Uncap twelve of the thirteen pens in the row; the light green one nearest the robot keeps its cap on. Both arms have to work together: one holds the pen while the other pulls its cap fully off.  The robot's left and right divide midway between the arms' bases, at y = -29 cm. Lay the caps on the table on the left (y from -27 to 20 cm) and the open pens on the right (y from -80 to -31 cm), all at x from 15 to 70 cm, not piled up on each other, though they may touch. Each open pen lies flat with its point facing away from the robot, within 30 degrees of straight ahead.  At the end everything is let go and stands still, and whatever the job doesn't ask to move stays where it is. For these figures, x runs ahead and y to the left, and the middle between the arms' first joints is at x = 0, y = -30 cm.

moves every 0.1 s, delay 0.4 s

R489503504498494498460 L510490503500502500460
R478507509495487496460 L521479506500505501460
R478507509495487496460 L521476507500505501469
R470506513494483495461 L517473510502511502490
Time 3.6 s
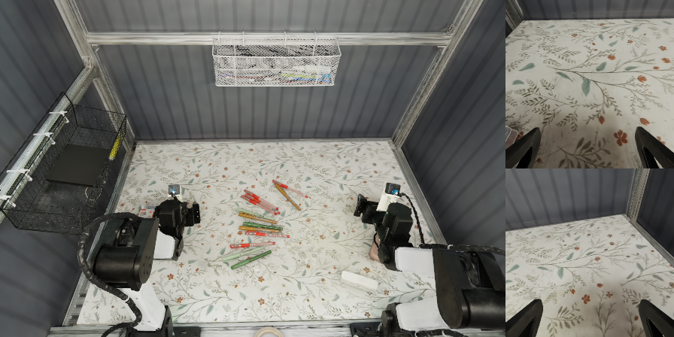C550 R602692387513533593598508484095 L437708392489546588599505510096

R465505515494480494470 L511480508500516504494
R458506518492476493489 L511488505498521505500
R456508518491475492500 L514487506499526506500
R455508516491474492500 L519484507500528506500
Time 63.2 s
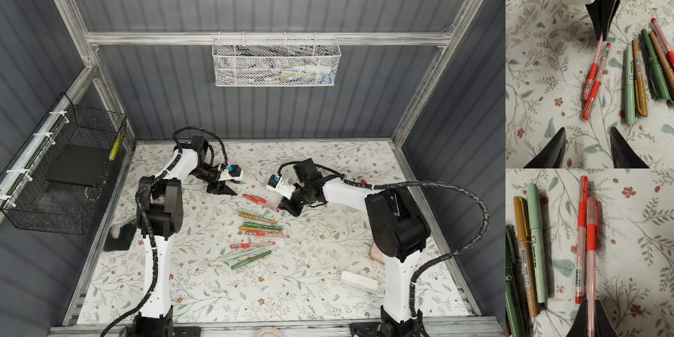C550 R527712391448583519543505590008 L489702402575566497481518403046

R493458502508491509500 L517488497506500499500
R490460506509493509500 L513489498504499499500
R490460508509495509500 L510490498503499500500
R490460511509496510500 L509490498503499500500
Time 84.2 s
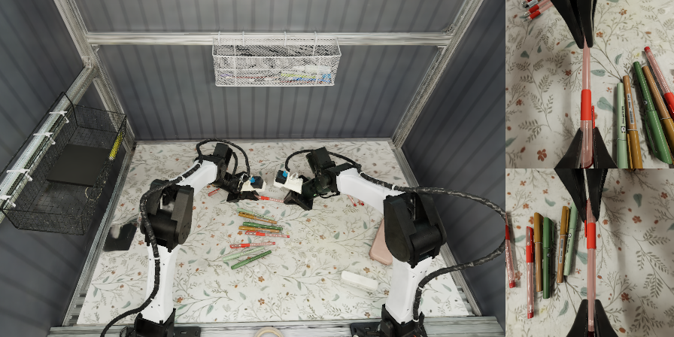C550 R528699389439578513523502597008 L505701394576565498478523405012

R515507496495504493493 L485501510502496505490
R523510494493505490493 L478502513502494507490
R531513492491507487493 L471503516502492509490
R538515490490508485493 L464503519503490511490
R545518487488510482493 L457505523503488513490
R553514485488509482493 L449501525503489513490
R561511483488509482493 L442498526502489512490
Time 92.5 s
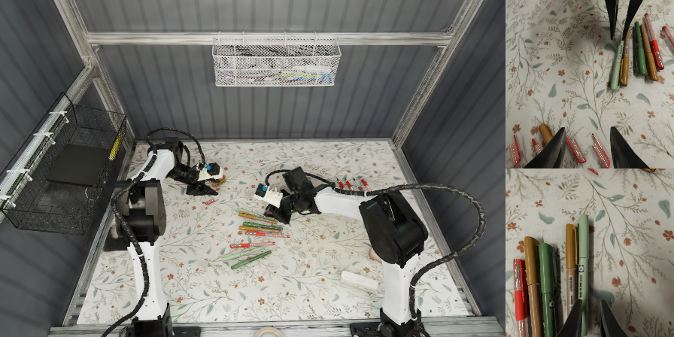C550 R512711385439576521531499595023 L470695400575566507494517402046

R501506500499500499500
R501508499498500499495
R502510499498500498495
R502510498
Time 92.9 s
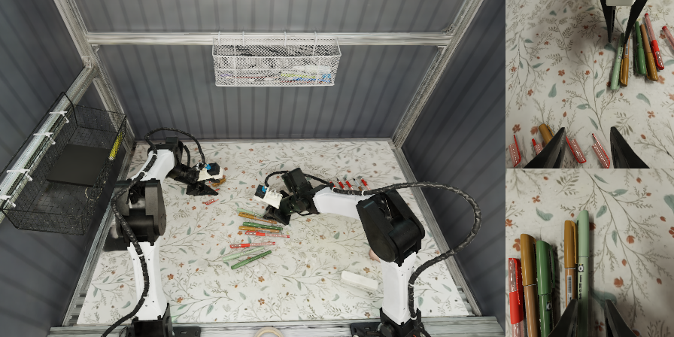C550 R512713385439577520531500595028 L470695400575566507494517402046

R502508499
R501508499
R501510499
R502510499
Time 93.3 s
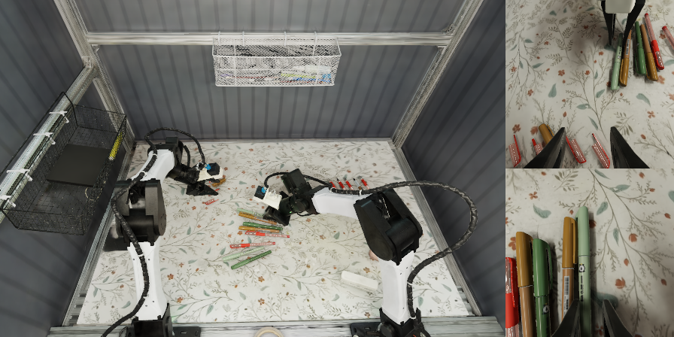C550 R512716385440578519531501595024 L470695400575566507494517402046

R503510498
R504510496498501498500
R505510496497501497500
R505510496497501497500
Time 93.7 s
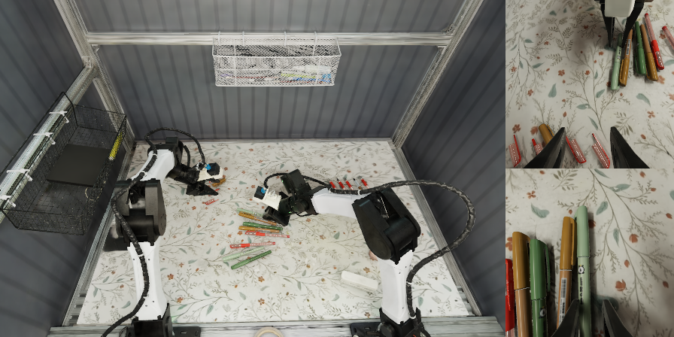C550 R511716386439577520531500595024 L470695400575566507494517402046

R505510496497501497500
R505510496497501497500
R505509496497501497500
R500500500500500500500
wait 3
R500500500500500500495
R500500500500500500495
R501500500500500500494
R501500501500500499494
R501500501501501499494
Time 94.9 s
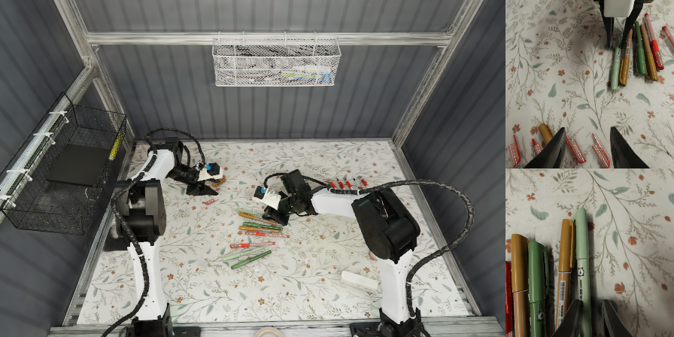C550 R511716386438576519531500595022 L470695400575566507494517402046

R501500502501501499494
R502500502501501499495
R502500502501501499495
R502500502501501499495
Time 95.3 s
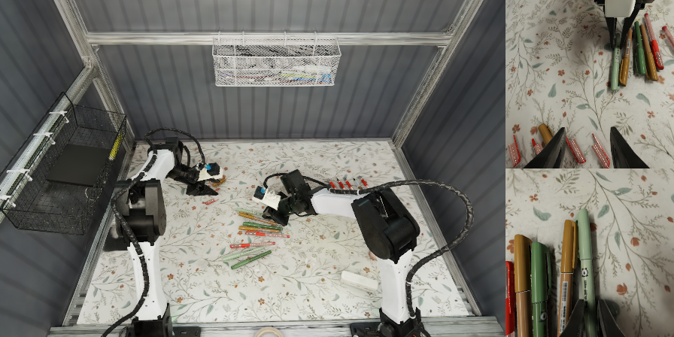C550 R511716385438576519530501595013 L470695400575566507494517402046

R502500502501501499495
R502500502501501499507
R502487502503501501500 L515502498502503500500
R501473502505501502500 L530504497503506500500
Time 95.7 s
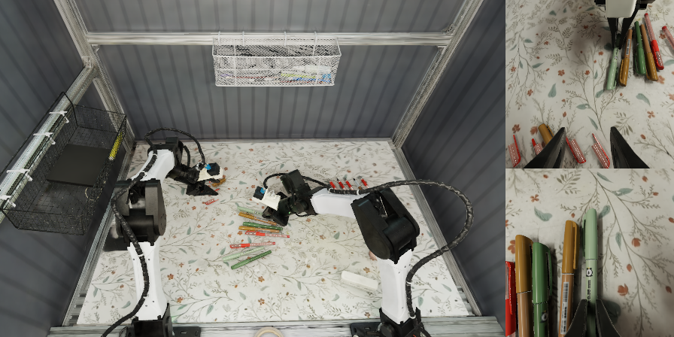C550 R510716385438576519530501595010 L470695400575566507494517402046

R501469502506501503500 L533503497503506500500
R510458504504499503500 L537500499504506500500
R516448507502496503500 L535501500504505500500
R516445508501494504500 L530501501504504500500
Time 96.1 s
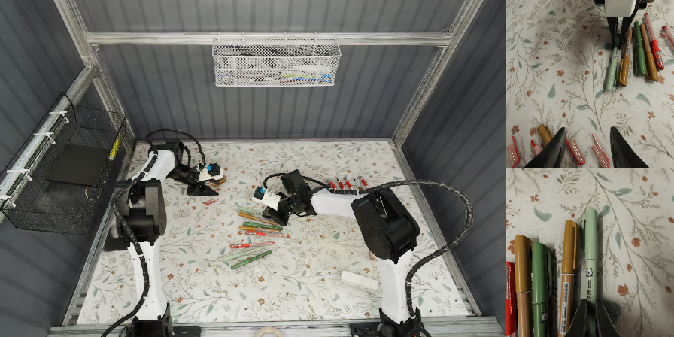C550 R511716386438576519530501595010 L473697399575566505491517402046

R523448514501493505500 L532501501504504500500
R525457510500492505500 L534502501504505499500
R523466504499492505500 L531503501504504499500
R512471499500493506500 L526504501502502499500
